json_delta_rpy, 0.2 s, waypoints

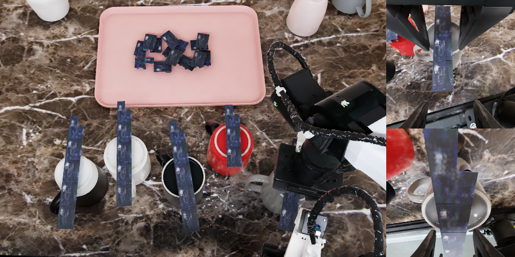R 160 -191 132, -16 4 -99, -23 -97 -1, 47. L 67 -178 130, 66 -19 -72, -25 -97 2, 56. Camera 5 -9 787, 38 -1 -93, 1 -100 2

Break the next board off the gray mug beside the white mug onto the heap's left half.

{"right": {"position": {"x": -0.2, "y": -0.1, "z": -0.2}, "rotation": {"roll": 0.0, "pitch": 0.1, "yaw": 0.0}, "grip": 0.51}, "left": {"position": {"x": 27.9, "y": -1.6, "z": 3.0}, "rotation": {"roll": 0.4, "pitch": -2.5, "yaw": 1.0}, "grip": 0.61}}
